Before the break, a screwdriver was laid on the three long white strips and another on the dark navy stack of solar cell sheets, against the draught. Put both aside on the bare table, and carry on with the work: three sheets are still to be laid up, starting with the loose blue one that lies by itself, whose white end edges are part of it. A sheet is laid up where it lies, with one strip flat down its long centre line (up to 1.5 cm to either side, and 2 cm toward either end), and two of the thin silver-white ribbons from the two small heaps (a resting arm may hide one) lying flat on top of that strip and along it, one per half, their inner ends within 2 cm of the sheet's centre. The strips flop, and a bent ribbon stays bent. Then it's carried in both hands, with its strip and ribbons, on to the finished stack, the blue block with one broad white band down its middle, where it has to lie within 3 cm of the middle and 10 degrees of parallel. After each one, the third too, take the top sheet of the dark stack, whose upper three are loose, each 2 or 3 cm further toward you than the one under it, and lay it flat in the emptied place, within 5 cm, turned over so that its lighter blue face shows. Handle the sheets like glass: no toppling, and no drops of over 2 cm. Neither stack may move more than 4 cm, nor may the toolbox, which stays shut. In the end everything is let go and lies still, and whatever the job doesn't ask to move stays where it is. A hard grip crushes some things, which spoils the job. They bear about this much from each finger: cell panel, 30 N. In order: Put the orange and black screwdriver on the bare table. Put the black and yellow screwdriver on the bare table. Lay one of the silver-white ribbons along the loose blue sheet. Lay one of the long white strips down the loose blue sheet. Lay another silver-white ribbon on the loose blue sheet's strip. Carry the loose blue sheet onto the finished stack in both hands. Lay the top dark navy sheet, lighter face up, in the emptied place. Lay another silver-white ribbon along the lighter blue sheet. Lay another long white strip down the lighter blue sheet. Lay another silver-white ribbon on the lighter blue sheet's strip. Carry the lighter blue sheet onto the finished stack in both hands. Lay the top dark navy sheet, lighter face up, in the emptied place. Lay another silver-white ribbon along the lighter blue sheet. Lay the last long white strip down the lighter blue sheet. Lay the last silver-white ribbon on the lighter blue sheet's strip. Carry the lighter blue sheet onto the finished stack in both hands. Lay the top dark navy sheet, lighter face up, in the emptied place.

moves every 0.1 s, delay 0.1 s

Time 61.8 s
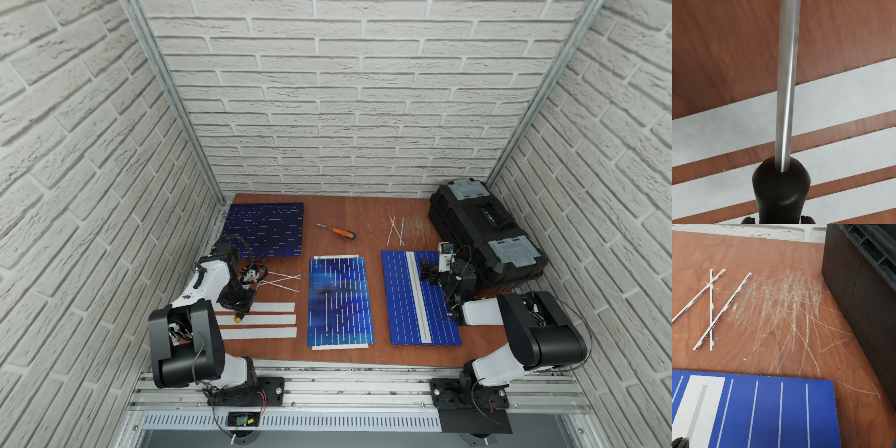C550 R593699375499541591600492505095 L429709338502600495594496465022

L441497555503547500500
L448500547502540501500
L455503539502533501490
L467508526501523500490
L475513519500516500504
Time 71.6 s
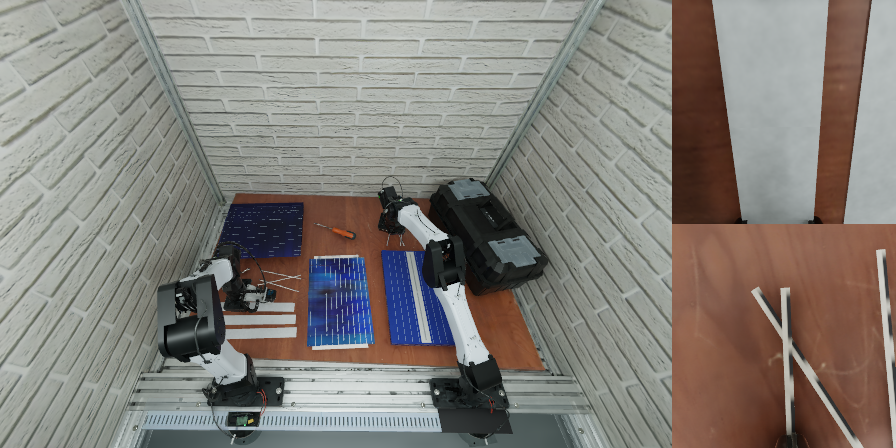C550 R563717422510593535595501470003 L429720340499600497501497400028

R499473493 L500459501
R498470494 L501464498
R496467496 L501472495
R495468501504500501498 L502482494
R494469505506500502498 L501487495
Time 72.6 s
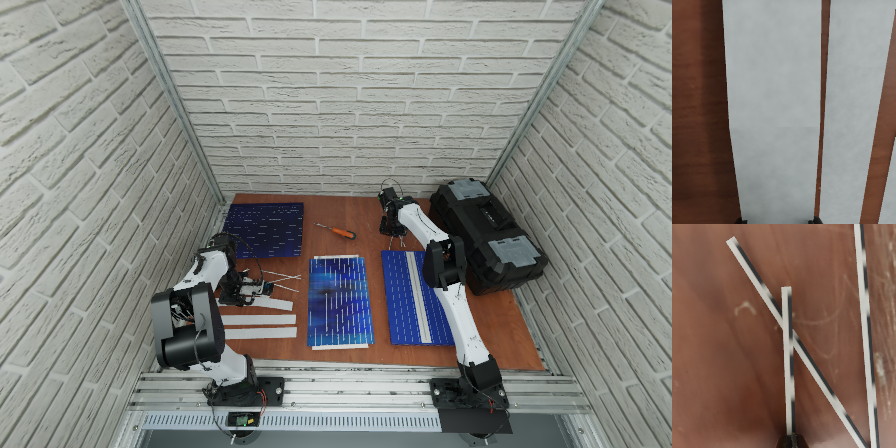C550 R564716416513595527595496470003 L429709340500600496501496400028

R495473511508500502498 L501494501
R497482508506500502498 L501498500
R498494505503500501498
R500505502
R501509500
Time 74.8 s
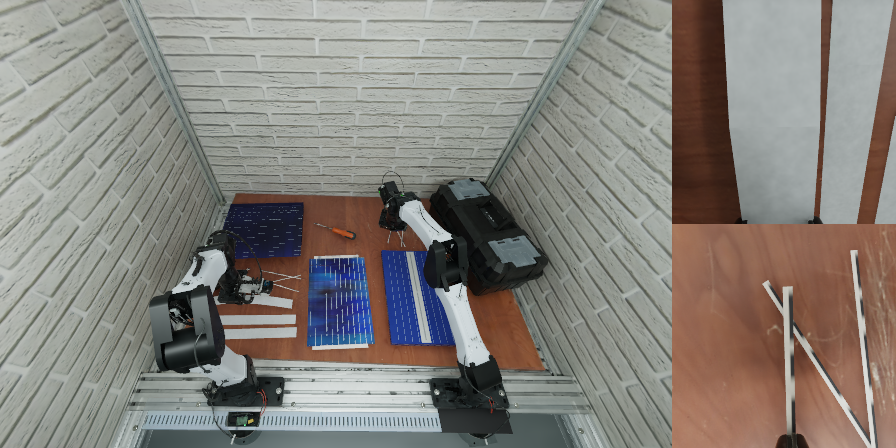C550 R563709419511593534595500470003 L429708340500600497502497400028

R495489488500495500498 L524494503500481500500
R492479484502492500498 L537492503499472500500
R485464480505489502498 L553492503499462500500
R478450481508487503498 L560492502499453500500
R473450479508485504498 L567495502499447500500
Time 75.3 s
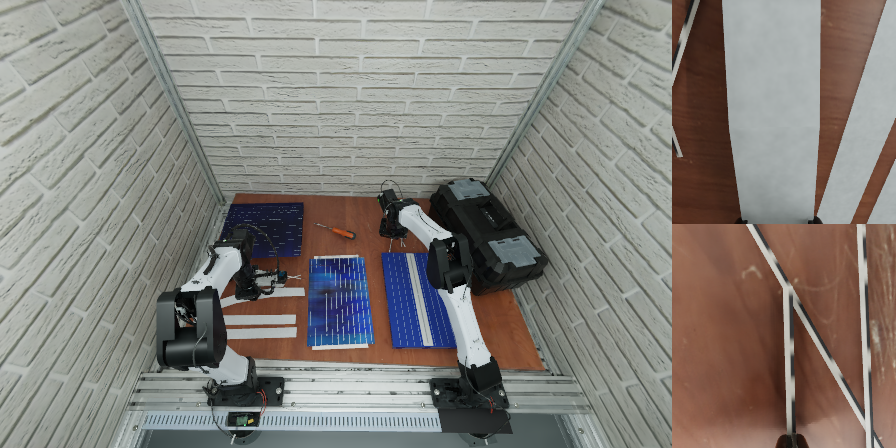C550 R562712410511595528597496476003 L446705344500600499529499404028

R471458477507484504498 L568497503498444500500
R471469475505484504498 L570500504498441500500
R472474474505484504498 L571501505498439500500
R473474476505486504498 L572501505498437500500
R474472478506486504498 L573501506498436501500
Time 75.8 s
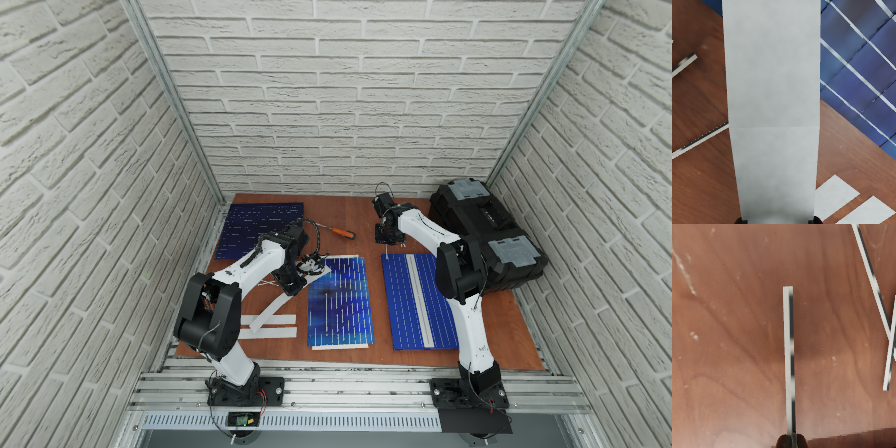C550 R553707398505595530600496494003 L477704347501600499578498437028

R478471486506489504498 L570503506498439501500
R483473490506491504498 L566505505498442502500
R489476496506494504498 L551511503498452502500
R493480498505496504498 L539516502498461503500
R494480500505497504498 L521523499499474503500
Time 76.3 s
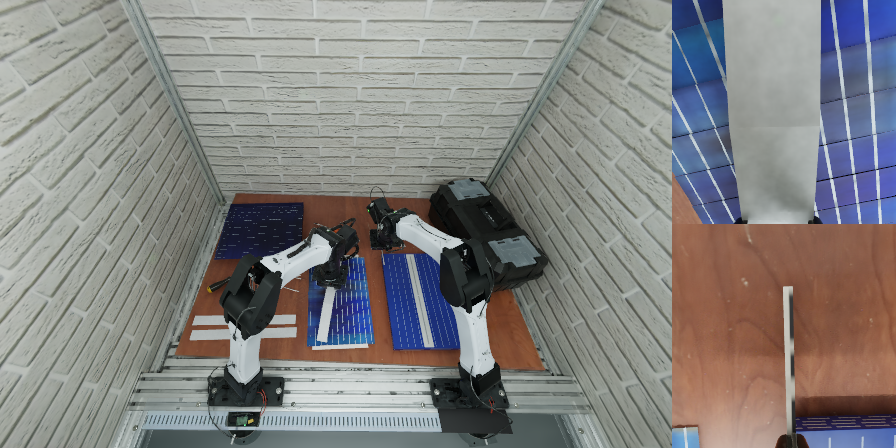C550 R549704393502595532600497503003 L506707351503600499600497492028

R494479501505498504498 L511528500499484503500
R494479501504498504498 L503529501500491503500
R494478501504498504498 L499532500501495503500
R495480501504498503498 L497530498500498503500
R496487500503499502498 L497525498
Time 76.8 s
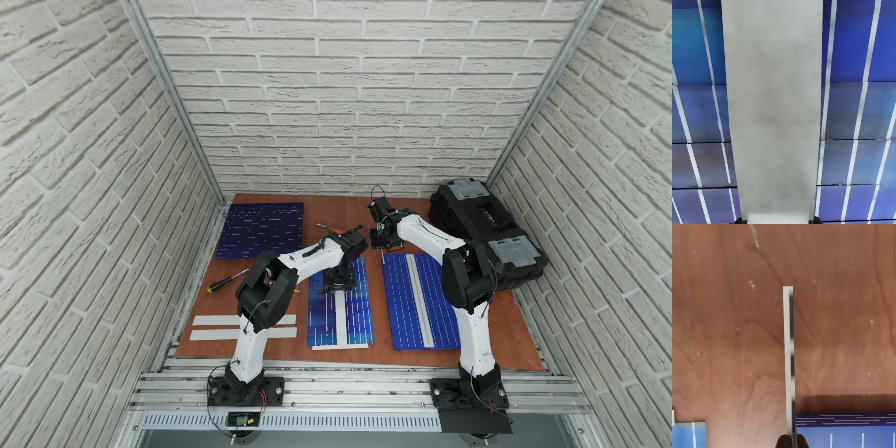C550 R548700394499594534600500504003 L509715351502600498600498506028

R497495500 L498518500
R499502500 L497514499
R501505499 L496512497
R501505500 L495511496500500503500
R501505500 L494511495500500504500
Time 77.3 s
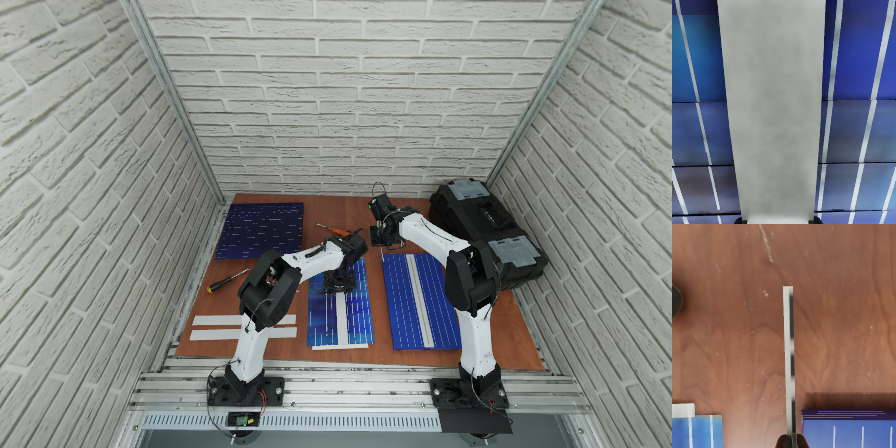C550 R547698394498593536600501505003 L510717352504600499600496507028

R501504500 L494511495499500504500
R501504500 L494509495499501504500
R501504500 L495508497500501503500
R501504500 L495506498
R501504500 L497503500
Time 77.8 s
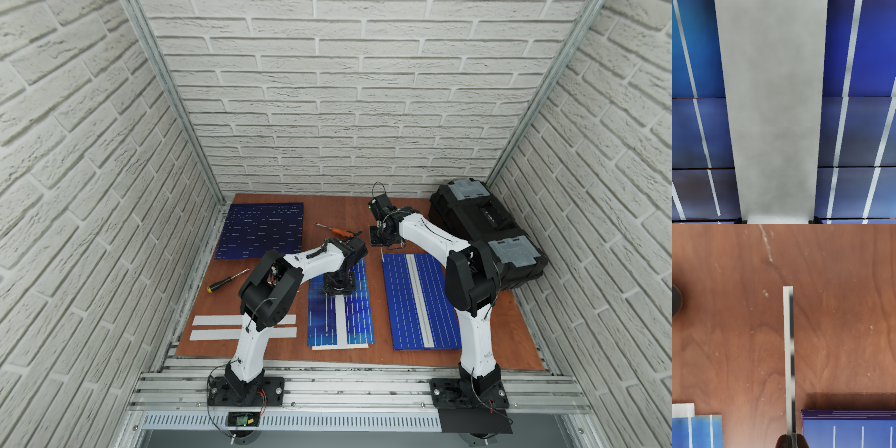C550 R547698394498593536600501505003 L509720351502600498600499506028

R501504500 L498500502
R501504500 L499499502
R501504500
R501503500
R501503500
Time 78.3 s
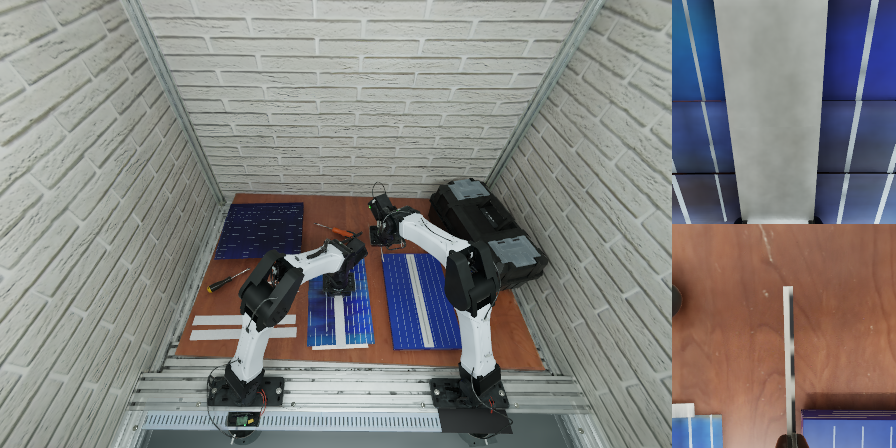C550 R547698394498593536600501505003 L508720351501600499600500506028

R501503500
R501503500
hold
hold
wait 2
L500499500500500500514
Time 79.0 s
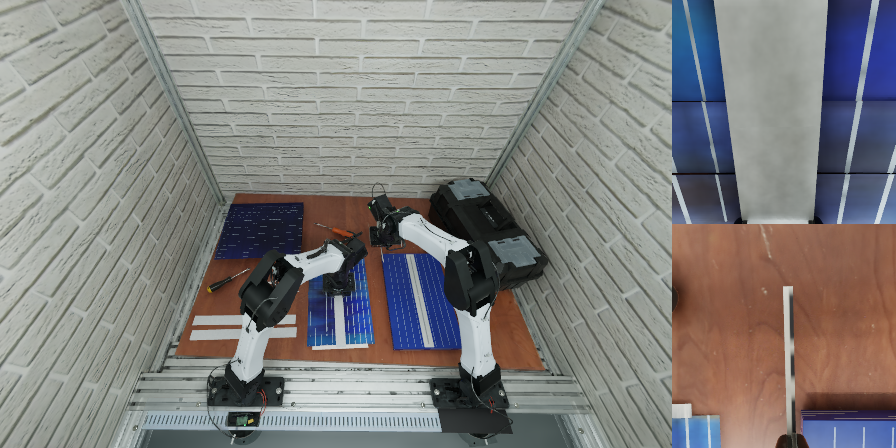C550 R547699394498593536600500505003 L508720351501600499600500506028

L500499500500500500514
L500499500500500500509
hold
hold
hold
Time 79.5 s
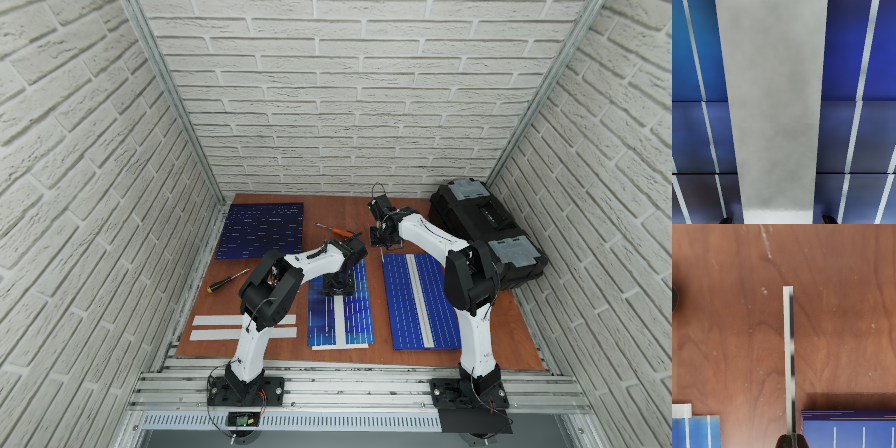C550 R547699394498593536600500505003 L508720351501600499600500506041

L500499500
L500498500
L500491500
L500485500
L496477502500505500500
L492470504501510499500
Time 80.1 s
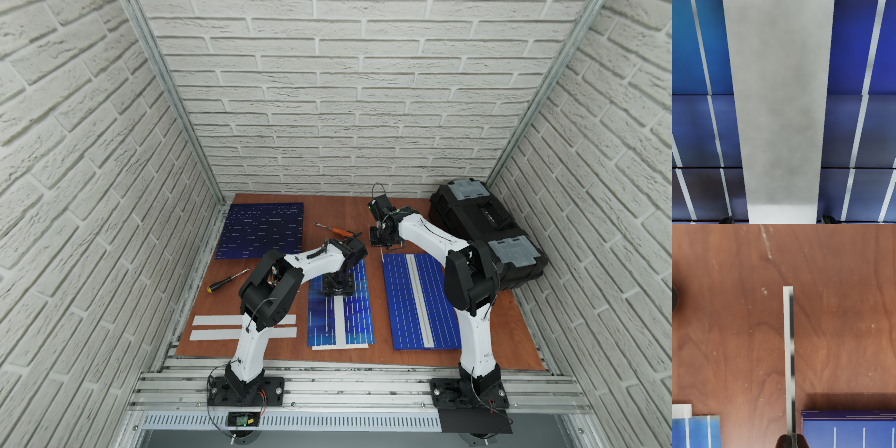C550 R547699394498593536600501505003 L508719350499600497600501505041

R497500498 L482470505501521499500
R495501497 L472470507501530498500
R482503489 L463477509501540498500
R469505482 L457486507501548499500
R449509470 L454494504500554500500
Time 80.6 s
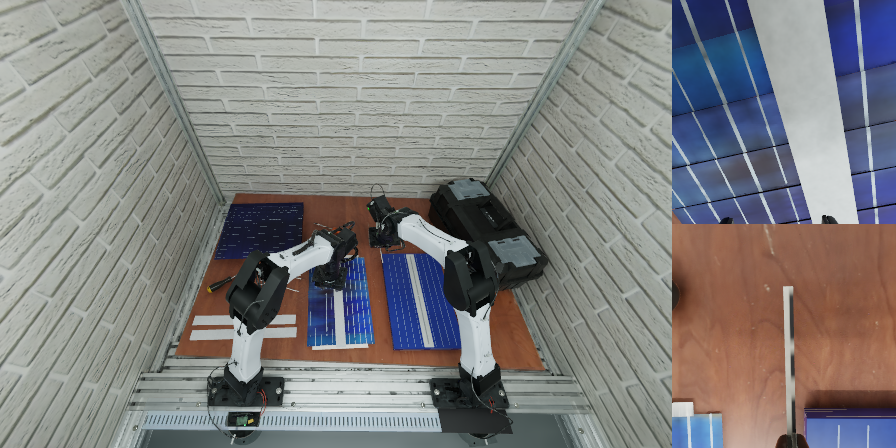C550 R543700391498593535600500505003 L498711353501600498596499472041

R436512463 L455496504500557500500
R455510473 L471495505501543499500
R479506487500504500498 L487494504502528498500
R500498502501505500498 L499494502502515498500
R510494509502506500498 L502495501502508498500
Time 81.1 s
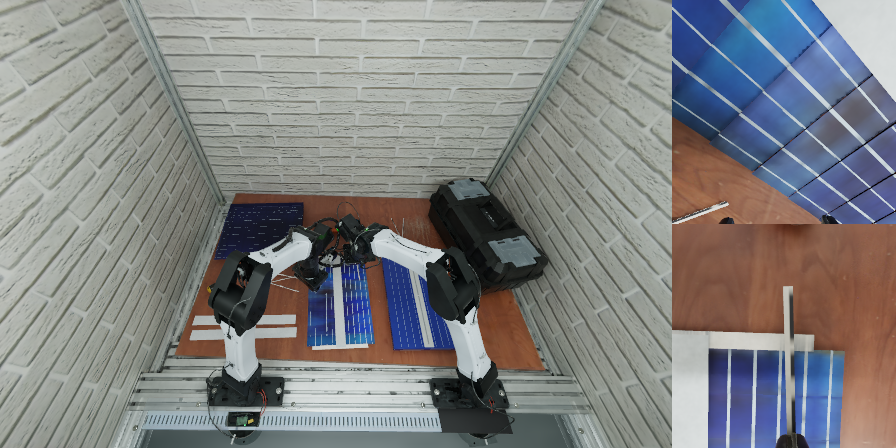C550 R525704380497594534600500509003 L485711354499600496574498433041

R506493507502504500498 L502495501502504498500
R502494504 L502495501502502498500
R500494503 L502495500
R500494502 L502496500
R500495502 L501499500
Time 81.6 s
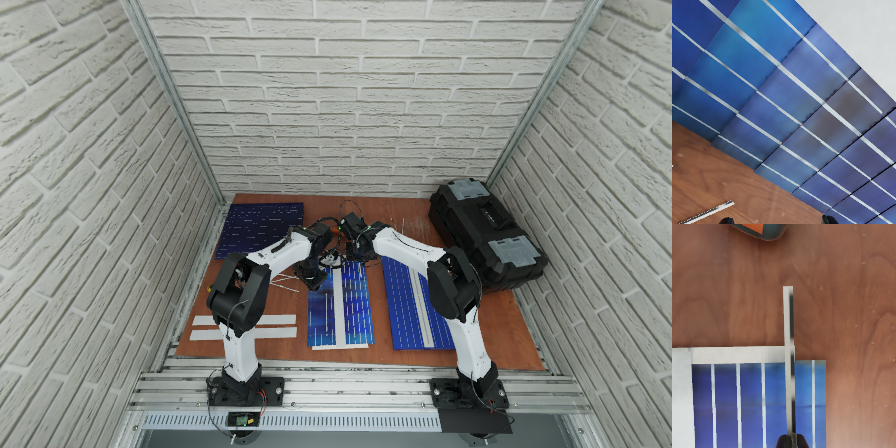C550 R527703382498593536600500505003 L485710354500600497571498430041

R500498500
hold
hold
hold
L497500501500504500500
L493500501500508500500
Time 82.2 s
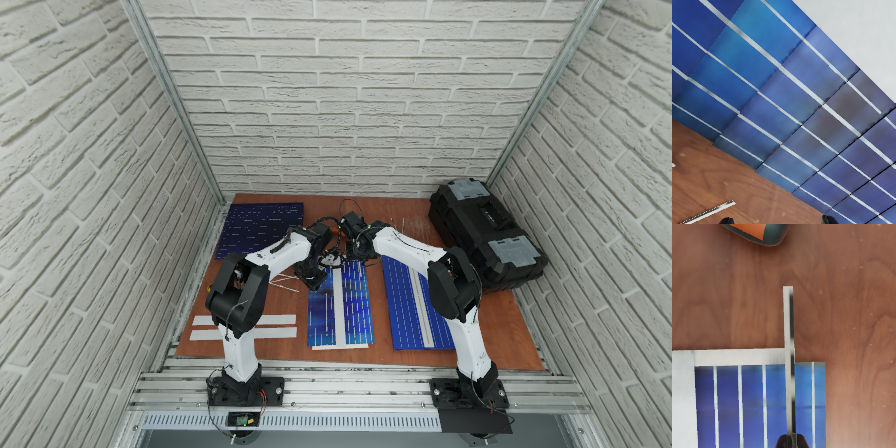C550 R527703382498593536600500505003 L485710354500600498571499429041

L483500503500518500500
L475499505500527500500
L464498508500538500500
L459497509500547500500
L457498509500553500500
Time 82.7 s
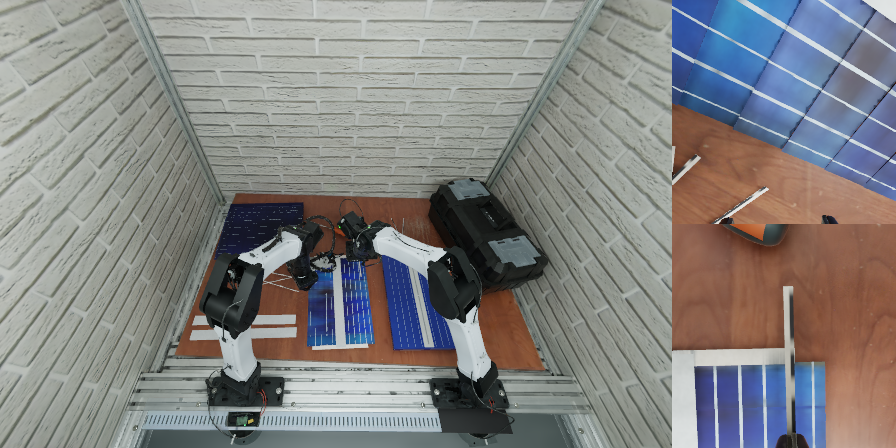C550 R527703382498593536600500505003 L475710355499600497546498411041

R499500499 L456498508500557500500
R489501493 L460502507500555500500
R480503488 L464505506500551500500
R466508480 L474510504500541500500
R454513473 L482514503500532500500
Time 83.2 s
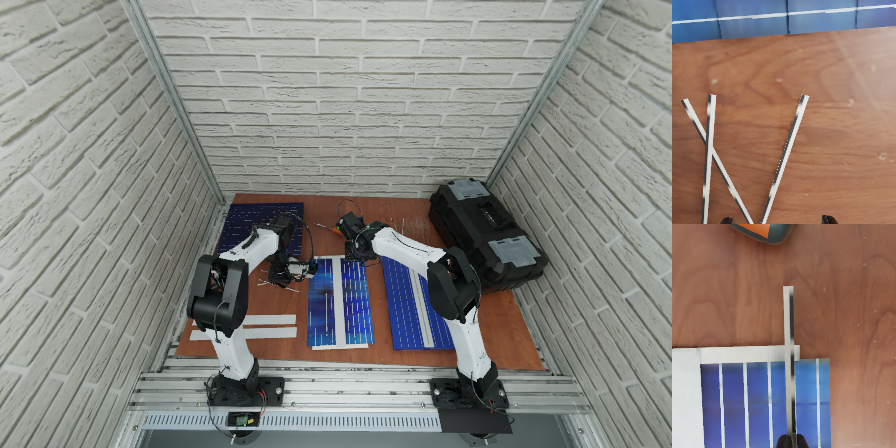C550 R523702380498593537600500505003 L459711358499600497490497401041

R456523473 L490514502500521500500
R464528475 L495513502500513500500
R481529485498503499498 L497510501499507500500
R490527493499503499498 L498508500499503500500
R497521500500503500498 L497506499
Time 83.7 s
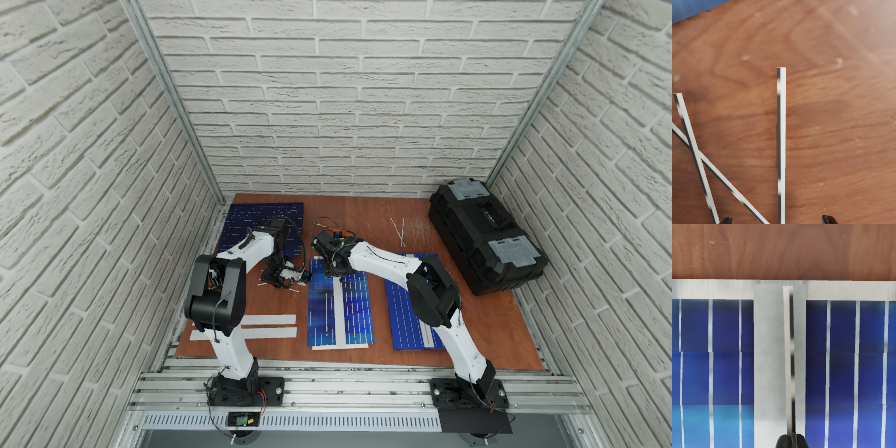C550 R508710371498594535600500507003 L457713359499600499473499404041

R498519501 L497506498
R500518500 L497506498497500500500
R501518499 L497506497497500500500
R502517498 L498505497497500500500
R503516498 L499505497
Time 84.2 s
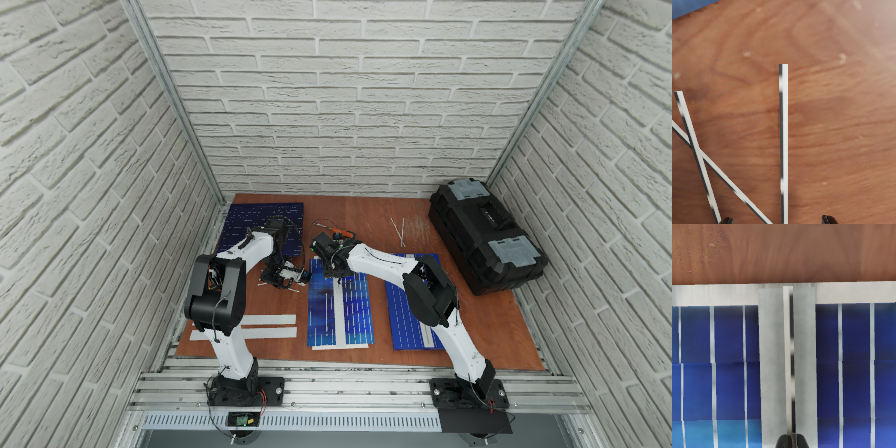C550 R507712372496593537600502506003 L456714359499600499472499404041

R503514497 L500504497
R503514497 L500502498
R503514497
R503512497
R502508498
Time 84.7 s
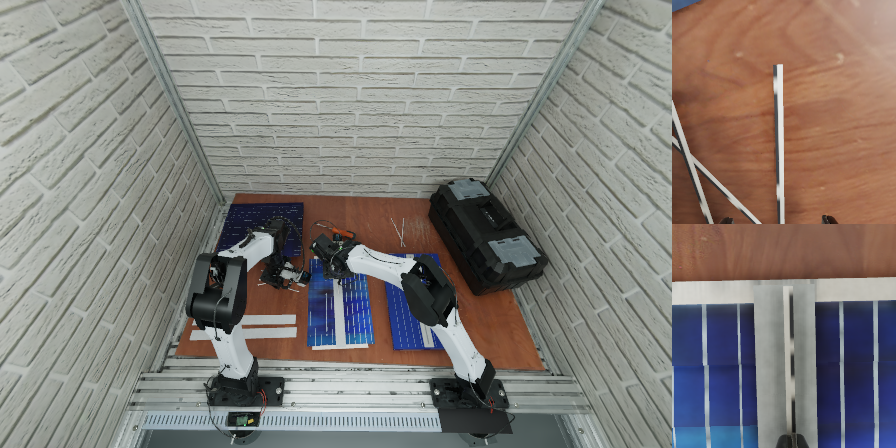C550 R508715371498593536600500505003 L456715359499600498472498404041

R501502500
hold
hold
hold
hold
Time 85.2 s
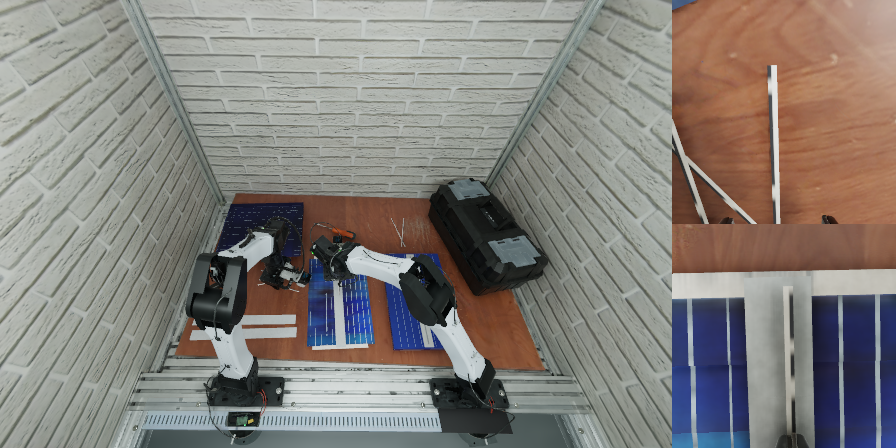C550 R508716371498593536600500505003 L456715358499600497472497404041

hold
R500499500500500500514 L500502501500500500479
R500499500500500500509 L499504502500500500479
R500498500500500500506 L499508502500500500488
R500497500 L498511503
R500492500 L499514504
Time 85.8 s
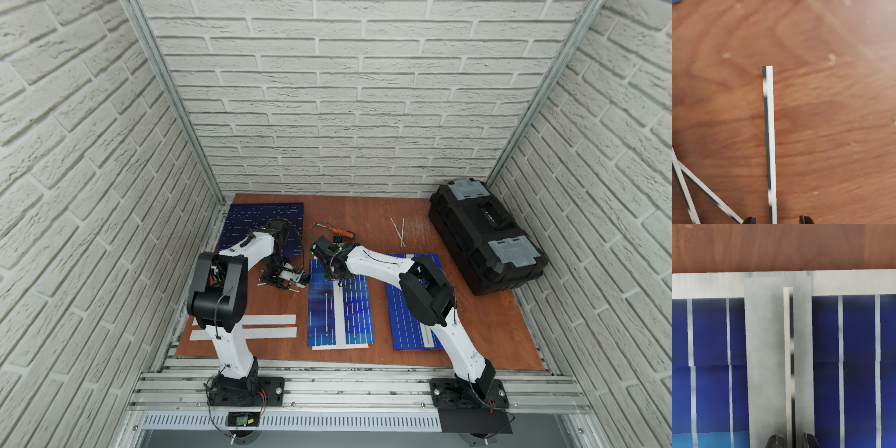C550 R508716371498593536600500505012 L456717358498600495473495404021

R500486500 L500516503
R500478500 L500516502
R499470501 L501514503
R498468501 L501511503
R499469501 L501508503
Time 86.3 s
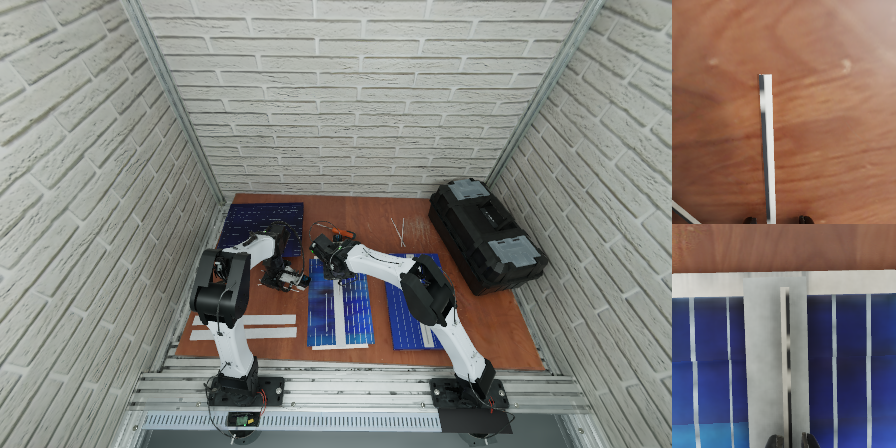C550 R508713371499594535600499505012 L456721358498600495473495404021

R500475500 L500506502
R500478501 L500506502
R499480501 L500506502
R498480501502500502500 L500506502
R497480502502500503500 L501506502
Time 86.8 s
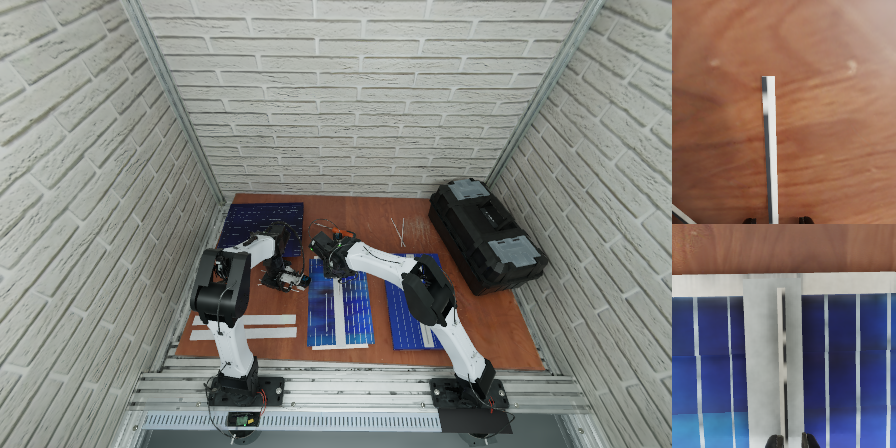C550 R509711371501594533600497505012 L456721358498600495472495404021

R497481502503500503500 L501506502
R498485502502500503500 L500506502
R498490501 L500506502
R499497501 L500506502
L501506502
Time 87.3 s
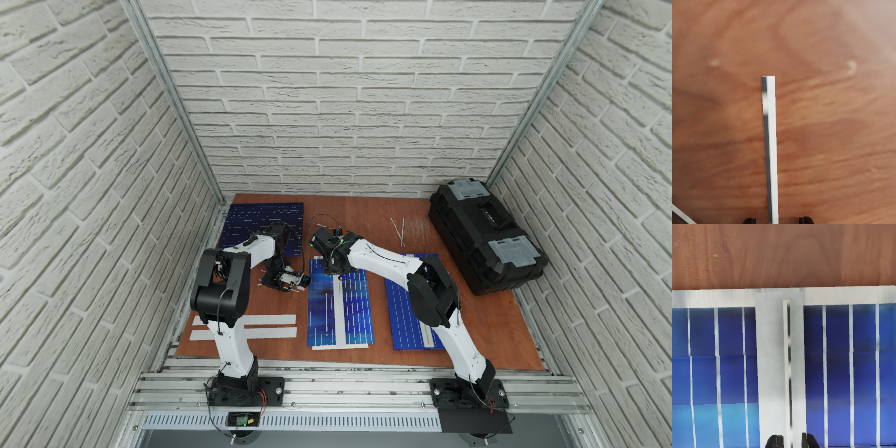C550 R508706372498593536600500505012 L456721358498600495472495404021

R500503499 L501506502
R500503499 L500506502
R500503499 L500506502
R500503499 L501506502
R500503499 L500506502
R500503499 L500506502
R500503500 L500506502
R500503499 L501506502
R500503499 L501506502
R500503499 L500506502
R500503500 L501506502
R500503499 L500506502
R500502499 L500506502
R500502499 L501506502
R500503500 L500506502
R504501497499500501529 L501506502502500500479
R508500495497499502529 L500506502502500500479
R518495490494499505516 L500506500501500500494
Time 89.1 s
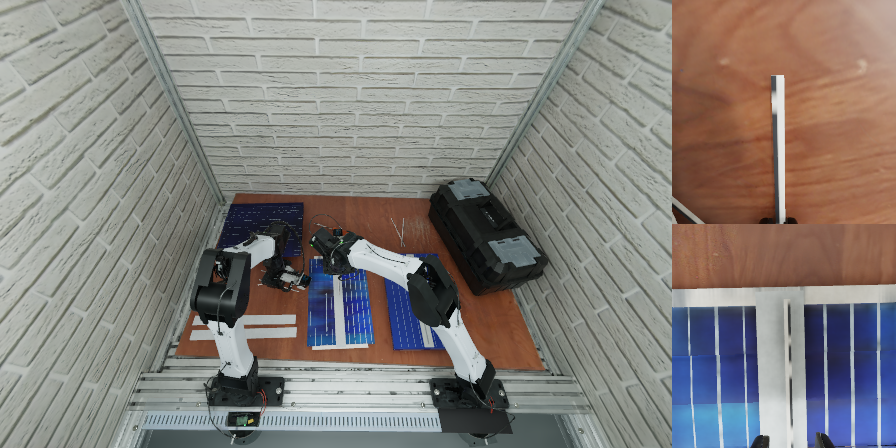C550 R509708370499594534600499505039 L456721359499600497472496404002

R524484488493498509500 L500506498
R533474485491497514500 L500504499
R536470483489496518500 L500502498
R537473479487494519500 L500495499
R537477476486493520500 L500489499
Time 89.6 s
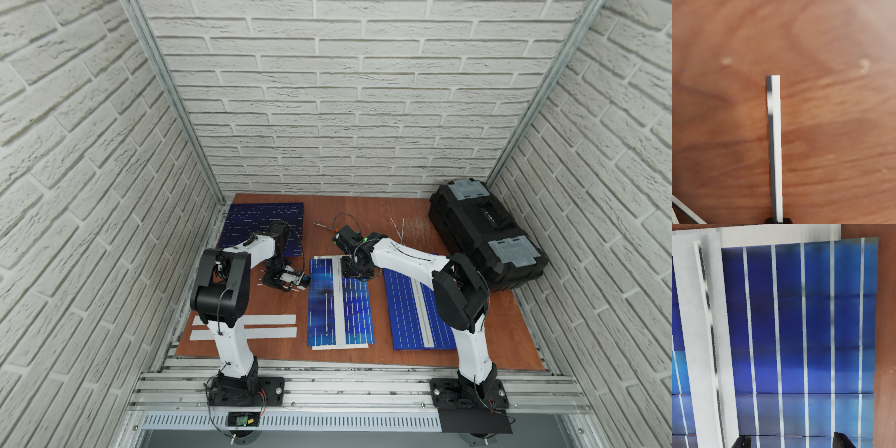C550 R525703363487597520599513502040 L456721359499600497472496404003

R536480472485492520500 L500481499
R535481470484491520500 L500473499
R530481472486491518500 L500470502
R527483472487490516500 L501469503503500500498
R518487475489490513500 L500476502503500500498
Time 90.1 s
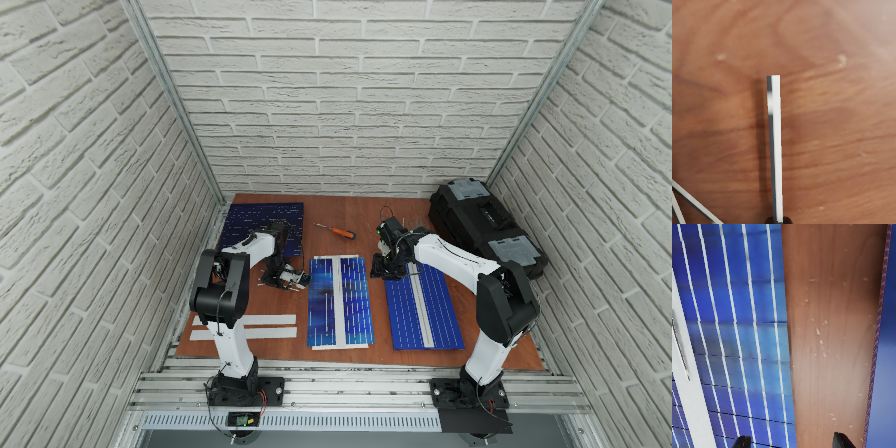C550 R543697356466594503594534499040 L456717358498600495472494404003

R512490478491491510500 L500482501
R504493483495493507500 L500485502
R500494486497494505500 L501486503503500500498
R498494490498495503500 L501486504504500499498
R498494493499496503500 L501488505504500499498
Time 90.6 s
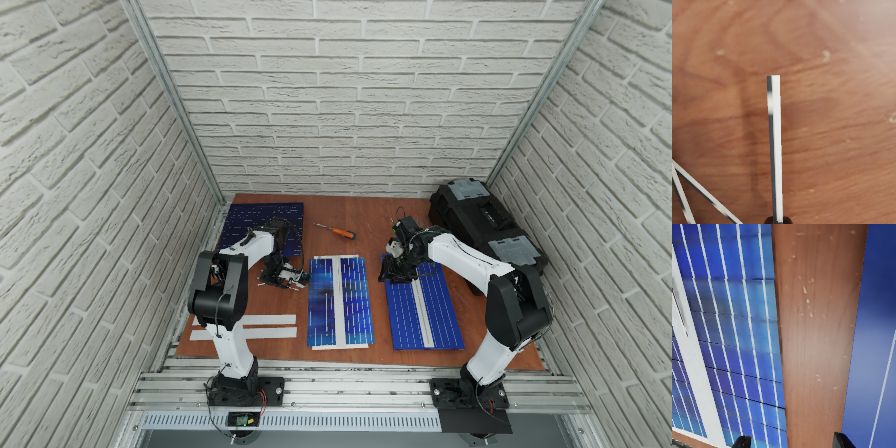C550 R546696352459591495591541501040 L456715358498600494472494404003

R499494494500497502500 L501492504
R499494496500497502500 L500497502
R500495496
R500497497
hold
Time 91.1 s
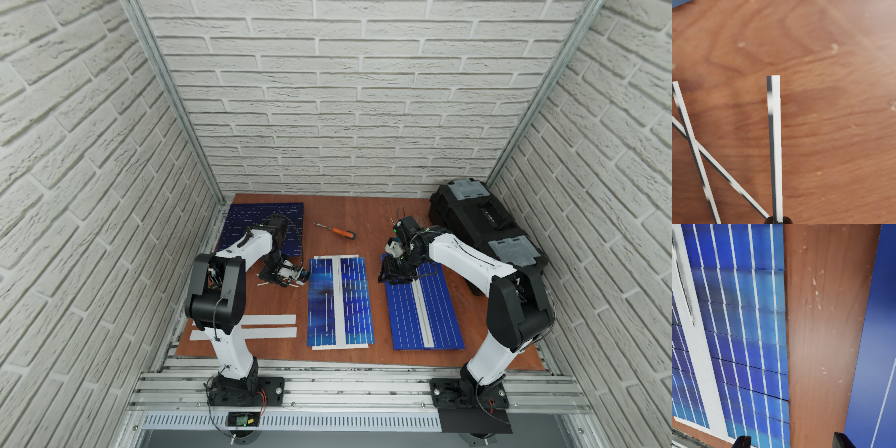C550 R545695351457590494590543503040 L456713359499600497472497404003

hold
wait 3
L503500498500496500498
L505498497500492500498
L513496493500481500498
L520493489500472500498
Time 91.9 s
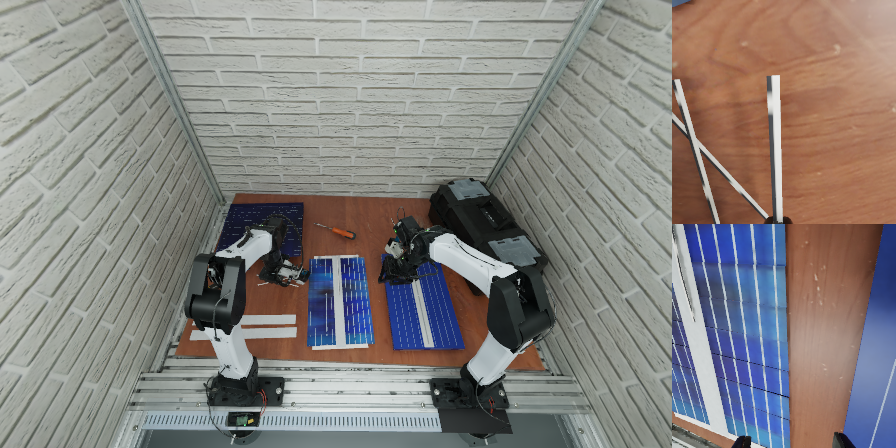C550 R545695351457590494590543503040 L456712359499600497478497402002

L530492483500461500498
L536494477499452500498
L540498472498445500498
L542502470497442500498
L543503470497439501498
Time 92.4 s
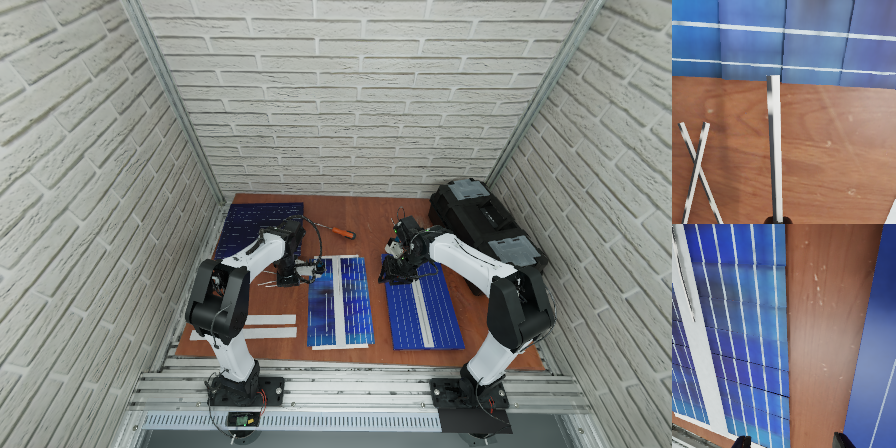C550 R545695351457590494590543503040 L472709352500600499526499403003

L543503471498438501498
L542503472499437501498
L542503472499437501498
L541503473499437501498
L542503474500437501498
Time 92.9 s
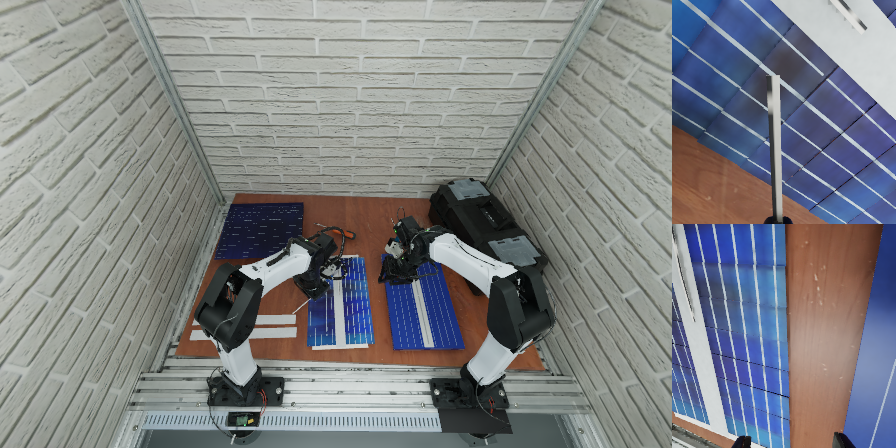C550 R545695351457590494590543503040 L491709342501600498580498440003

L541505477500440501498
L541507480500443502498
L534514485500453502498
L528520488500463502498
L518525493501475502498
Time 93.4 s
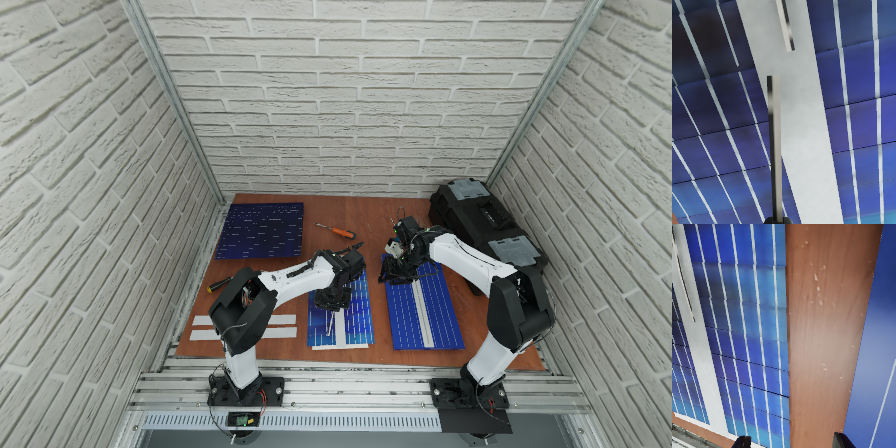C550 R545695351457590494590543503040 L506711333502600497600498492003

L514527499502484502498
L508526501502490502498
L503526501501493502498
L500522500501496503498
L499518500501497502498
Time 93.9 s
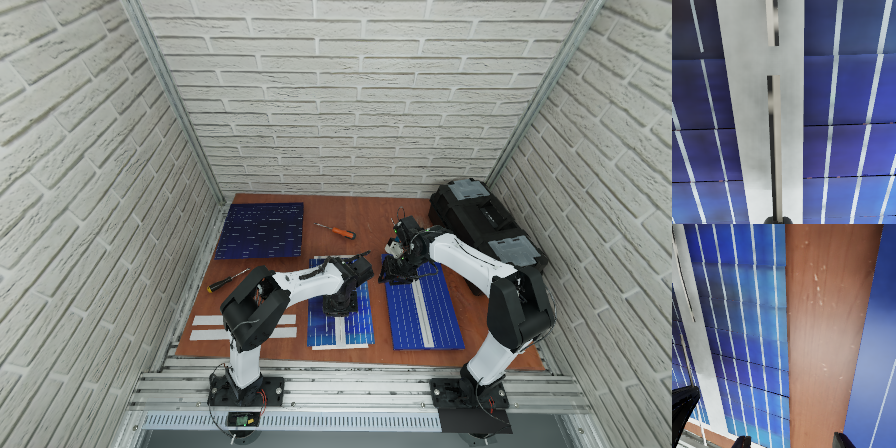C550 R545695351457590494590543503040 L509716332503600498600498505003

L499515500501498503498
L498513499501498503498
L498512499501498503498
L498512499501498503498
L497512499501499503498
